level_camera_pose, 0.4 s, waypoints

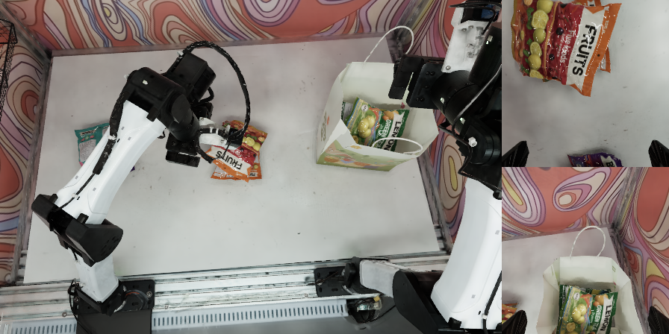R 287 445 315, 8 58 81, 100 0 -10, 93. L -120 680 285, 11 99 7, -21 9 -97, 93. Camera 890, 0 95 31, 100 0 0
R572611329508558581600500490093 L470670321511599507479509403093

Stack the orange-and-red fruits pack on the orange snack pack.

R572611329508558581599501490094 L470670322511599507479510403094
